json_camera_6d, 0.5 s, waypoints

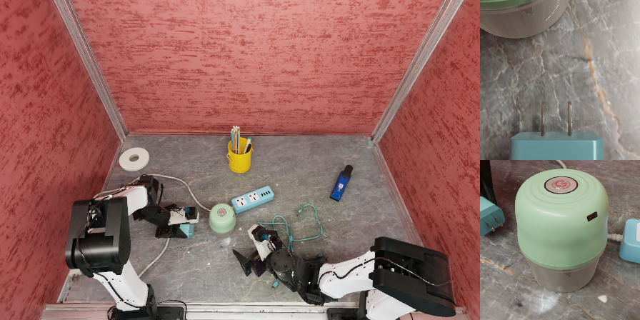R 26 252 810, -64 -32 70, 74 -51 44, 96. L -189 237 896, 55 54 64, 0 76 -65, 41. Camera 885, 1 -64 -77
{"right": {"position": [0.026, 0.252, 0.810], "rotation": [-0.222, -0.797, -0.561, 0.736, -0.515, 0.440], "gripper": 0.096}, "left": {"position": [-0.189, 0.237, 0.896], "rotation": [0.834, -0.356, -0.421, -0.001, 0.763, -0.646], "gripper": 0.041}}

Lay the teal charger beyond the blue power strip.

{"right": {"position": [0.026, 0.252, 0.810], "rotation": [-0.218, -0.797, -0.564, 0.742, -0.511, 0.434], "gripper": 0.096}, "left": {"position": [-0.147, 0.122, 0.907], "rotation": [0.832, -0.409, -0.374, 0.091, 0.766, -0.636], "gripper": 0.034}}
